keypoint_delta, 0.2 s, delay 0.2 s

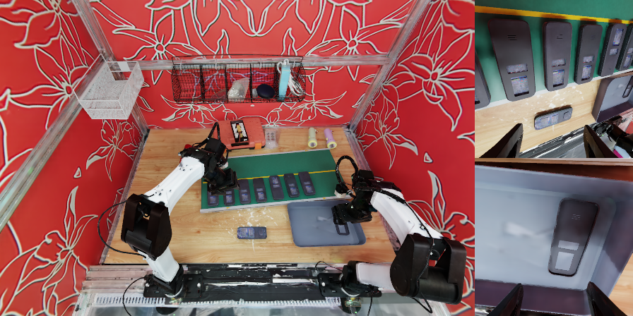R 389 796 305, -4 100 1, 99 4 13, 67. L -39 727 404, 45 89 2, 89 -45 8, 61. Camera 864, -2 79 61, 100 2 0

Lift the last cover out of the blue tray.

R509513499503503502513498487 L500500500504498500496502500
